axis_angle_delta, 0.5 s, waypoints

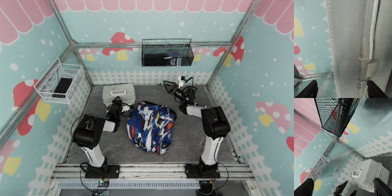R 497 -91 276, 60 77 21, 52 -17 -84, 84. L 453 256 123, 97 10 -21, -22 1 -98, 72. Camera -111 43 881, 62 -1 -78, 0 -100 1

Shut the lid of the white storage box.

right position: 0.0 0.1 0.0; rotation: 0.69 0.66 -0.29 0.1; gripper: 8.4
left position: -2.2 -0.2 1.8; rotation: -0.66 -0.51 0.55 2.2; gripper: 7.3
